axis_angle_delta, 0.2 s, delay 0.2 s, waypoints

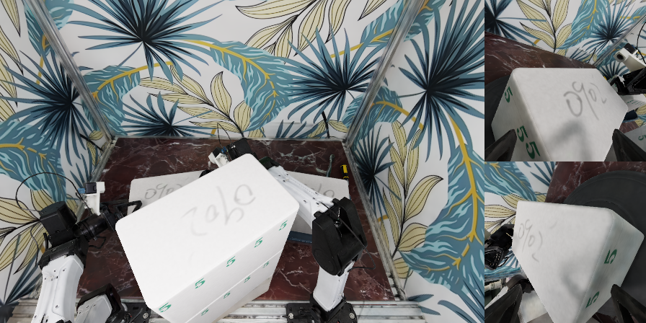R 322 50 205, 6 79 -61, 37 -59 -72, 94. L 269 275 205, 76 -61 -24, -39 -71 58, 93. Camera -109 -55 877, 63 -1 -78, 0 -100 2

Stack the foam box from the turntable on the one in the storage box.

right position: -1.4 2.3 2.5; rotation: 0.67 -0.36 0.65 6.7
left position: -1.5 -2.5 1.0; rotation: -0.49 0.03 -0.87 8.6; gripper: 9.4
